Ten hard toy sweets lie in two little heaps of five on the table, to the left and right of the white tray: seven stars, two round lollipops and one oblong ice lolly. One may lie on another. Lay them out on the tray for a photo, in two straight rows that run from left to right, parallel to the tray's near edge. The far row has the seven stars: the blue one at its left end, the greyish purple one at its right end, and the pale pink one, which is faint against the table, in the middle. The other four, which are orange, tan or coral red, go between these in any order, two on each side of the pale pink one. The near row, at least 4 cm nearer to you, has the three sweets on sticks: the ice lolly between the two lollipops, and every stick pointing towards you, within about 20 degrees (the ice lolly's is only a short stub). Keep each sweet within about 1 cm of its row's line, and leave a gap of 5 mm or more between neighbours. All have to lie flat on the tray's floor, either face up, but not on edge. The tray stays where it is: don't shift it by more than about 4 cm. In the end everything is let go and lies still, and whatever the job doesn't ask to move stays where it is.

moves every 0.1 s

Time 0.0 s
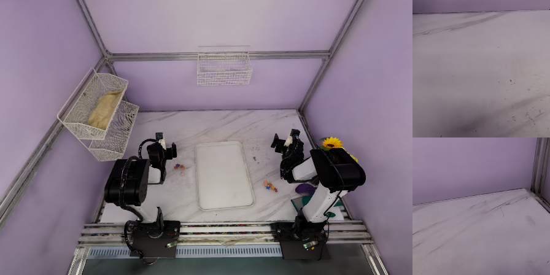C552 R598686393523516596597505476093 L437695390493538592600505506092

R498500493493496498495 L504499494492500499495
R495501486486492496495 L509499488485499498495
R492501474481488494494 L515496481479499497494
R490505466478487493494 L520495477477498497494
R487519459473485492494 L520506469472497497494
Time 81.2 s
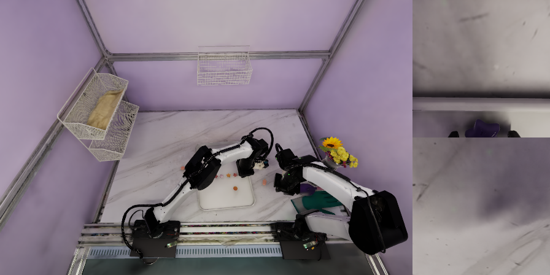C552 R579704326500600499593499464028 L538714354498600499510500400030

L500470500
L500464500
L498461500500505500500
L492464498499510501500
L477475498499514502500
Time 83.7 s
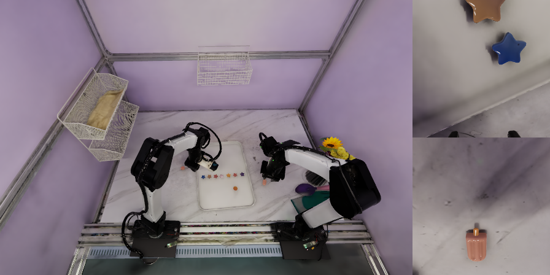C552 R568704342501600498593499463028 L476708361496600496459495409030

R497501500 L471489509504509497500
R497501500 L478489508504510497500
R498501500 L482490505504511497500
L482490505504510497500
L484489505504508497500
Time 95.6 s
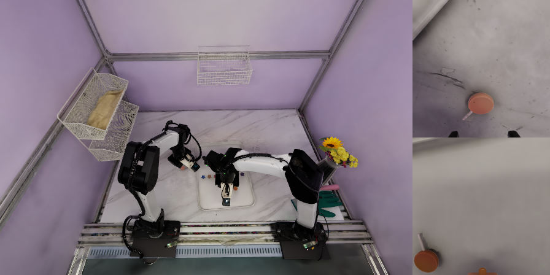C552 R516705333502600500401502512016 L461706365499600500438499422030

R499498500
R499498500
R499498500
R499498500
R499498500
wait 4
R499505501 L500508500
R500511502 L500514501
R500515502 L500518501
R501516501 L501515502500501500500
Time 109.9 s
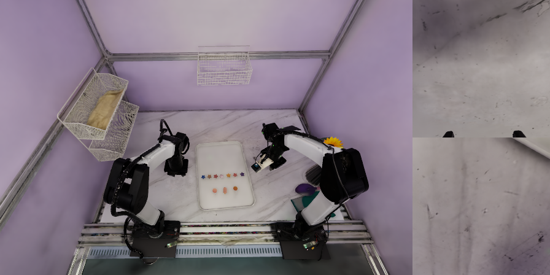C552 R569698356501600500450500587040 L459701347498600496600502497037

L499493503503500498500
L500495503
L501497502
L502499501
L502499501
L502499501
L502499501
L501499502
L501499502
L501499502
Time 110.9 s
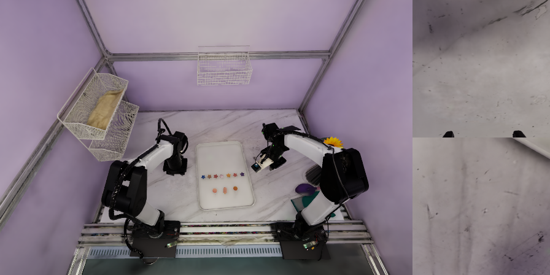C552 R569698356501600500450500587040 L459700347499600498600501496037

hold
hold
hold
hold
hold
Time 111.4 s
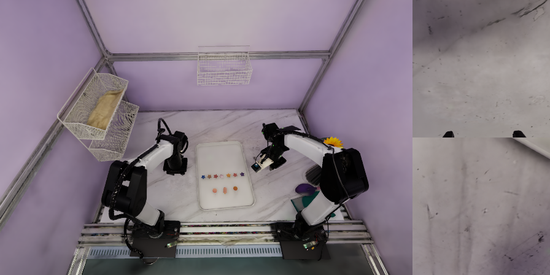C552 R569698356501600500450500587040 L459699348499600498600501496037

hold
hold
hold
hold
hold
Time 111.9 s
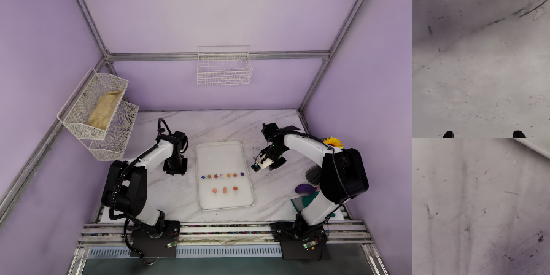C552 R569698356501600500450500587040 L459699348499600498600501496037

hold
hold
hold
hold
hold
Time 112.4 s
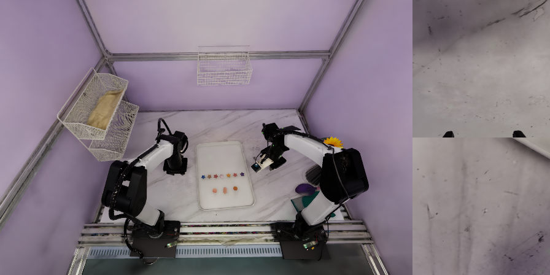C552 R569698356501600500450500587040 L459699348499600498600501496037

done
